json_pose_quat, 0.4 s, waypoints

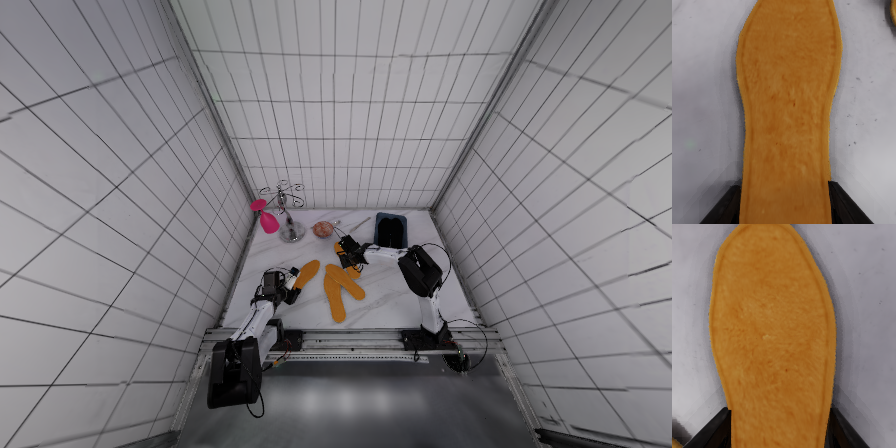R 361 0 14, 41 16 -90, 36 -93 0, 63. L 210 263 14, 52 -30 -80, -51 -86 0, 57. Camera -130 70 888, 64 -1 -76, -1 -100 0
{"right": {"position": [0.361, 0.000, 0.014], "rotation": [0.042, -0.958, -0.179, -0.220], "gripper": 0.063}, "left": {"position": [0.210, 0.263, 0.014], "rotation": [0.082, 0.915, -0.251, 0.304], "gripper": 0.057}}

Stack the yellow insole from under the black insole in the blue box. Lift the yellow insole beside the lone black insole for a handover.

{"right": {"position": [0.356, -0.003, 0.023], "rotation": [0.039, -0.961, -0.185, -0.202], "gripper": 0.022}, "left": {"position": [0.208, 0.264, 0.031], "rotation": [0.082, 0.918, -0.248, 0.298], "gripper": 0.016}}
